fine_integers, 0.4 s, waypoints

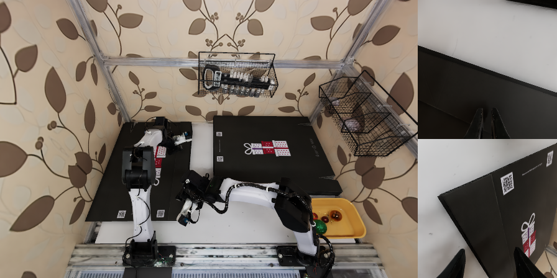R 199 181 83, 13 57 -81, 26 77 58, 54. L 501 224 53, 28 -46 -84, -94 -30 -15, 9. Camera -123 79 885, 64 -1 -77, -1 -100 1
19949,18074,8345,4457,29198,9453,5409,50079,22352,5310,22563,-17183,7713,867

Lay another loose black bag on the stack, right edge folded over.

21190,11329,9603,9508,26882,8269,5670,49529,22139,10726,22565,-17332,8105,816
